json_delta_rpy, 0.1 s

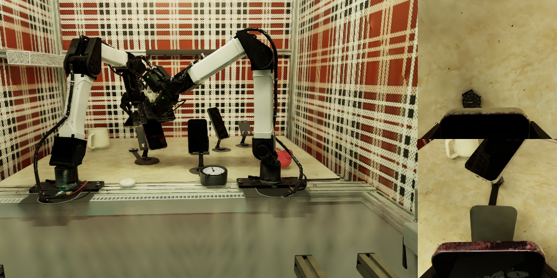R 227 84 170, 70 45 -56, 53 -85 -2, 72. L 461 170 170, 46 -6 -89, -9 -100 2, 71. Camera -896 -86 338, 98 -4 -21, -4 -100 -1

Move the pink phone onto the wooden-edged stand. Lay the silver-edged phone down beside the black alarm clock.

{"right": {"position": {"x": 1.2, "y": 1.2, "z": -1.5}, "grip": 0.63}, "left": {"grip": 0.62}}
